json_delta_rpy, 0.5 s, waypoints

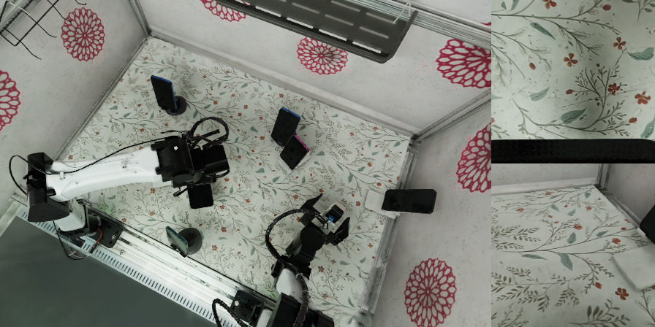R 359 -360 101, 90 -33 -28, -33 -94 5, 93. L 274 44 129, 14 11 -98, 56 -83 -1, 71. Camera 161 -170 853, 27 13 -95, 43 -90 0

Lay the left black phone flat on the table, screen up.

{"right": {"position": {"x": 0.1, "y": 0.0, "z": 0.2}}, "left": {"position": {"x": 3.3, "y": -67.2, "z": -62.9}, "rotation": {"roll": -12.7, "pitch": 18.5, "yaw": -5.3}, "grip": 0.60}}
